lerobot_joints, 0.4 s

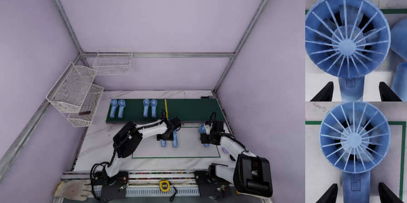R joints -11 69 28 -27 -4 -10, 240 -329 27, 37 1 -93, 2 -100 0, 62. L joints -56 119 88 -54 -5 -56, 241 -31 39, 13 -3 -99, -2 -100 3, 63. Camera -118 64 894, 63 -1 -78, -1 -100 1
{"right_j1.pos": -10.8, "right_j2.pos": 69.2, "right_j3.pos": 27.7, "right_j4.pos": -26.6, "right_j5.pos": -4.0, "right_j6.pos": -9.5, "right_grip.pos": 68, "left_j1.pos": -56.3, "left_j2.pos": 118.8, "left_j3.pos": 88.3, "left_j4.pos": -54.2, "left_j5.pos": -5.4, "left_j6.pos": -55.7, "left_grip.pos": 69}

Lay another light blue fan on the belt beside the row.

{"right_j1.pos": -10.3, "right_j2.pos": 70.0, "right_j3.pos": 27.8, "right_j4.pos": -25.6, "right_j5.pos": -3.5, "right_j6.pos": -8.4, "right_grip.pos": 25, "left_j1.pos": -56.0, "left_j2.pos": 119.7, "left_j3.pos": 87.4, "left_j4.pos": -53.9, "left_j5.pos": -5.5, "left_j6.pos": -55.8, "left_grip.pos": 25}
